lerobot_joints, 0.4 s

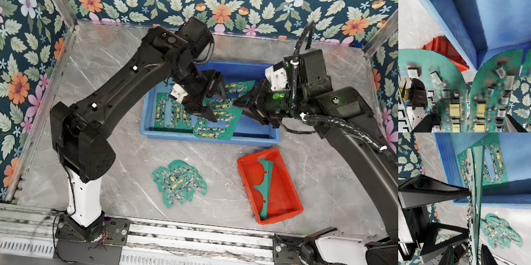R joints 26 85 81 -48 -30 55, 308 -65 249, 26 67 -69, -21 -66 -72, 23. L joints -31 118 115 -73 39 -108, 324 -10 203, -17 -62 -76, 95 -30 3, 68. Camera -10 16 824, 38 2 -92, 10 -99 2
{"right_j1.pos": 25.5, "right_j2.pos": 84.6, "right_j3.pos": 81.0, "right_j4.pos": -47.6, "right_j5.pos": -30.0, "right_j6.pos": 55.3, "right_grip.pos": 24, "left_j1.pos": -30.5, "left_j2.pos": 117.7, "left_j3.pos": 114.8, "left_j4.pos": -73.4, "left_j5.pos": 39.3, "left_j6.pos": -108.1, "left_grip.pos": 72}

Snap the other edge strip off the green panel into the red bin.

{"right_j1.pos": 25.8, "right_j2.pos": 84.7, "right_j3.pos": 81.1, "right_j4.pos": -47.9, "right_j5.pos": -29.9, "right_j6.pos": 55.3, "right_grip.pos": 0, "left_j1.pos": -30.5, "left_j2.pos": 117.7, "left_j3.pos": 114.8, "left_j4.pos": -73.4, "left_j5.pos": 39.4, "left_j6.pos": -108.1, "left_grip.pos": 68}
